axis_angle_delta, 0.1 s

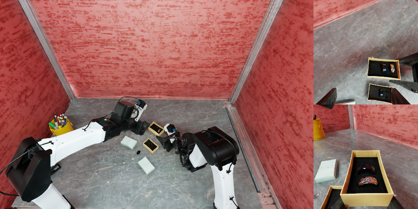R 387 -65 81, 64 75 -14, 76 -65 0, 45. L 389 32 183, 63 -44 -64, -57 -82 0, 70. Camera -117 -52 815, 71 1 -71, 2 -100 0

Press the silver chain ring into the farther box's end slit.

right rotation: 0.41 -0.91 -0.10 0.1; gripper: 4.2
left position: 0.4 -3.3 -0.2; rotation: 0.41 0.42 -0.81 3.6; gripper: 6.4
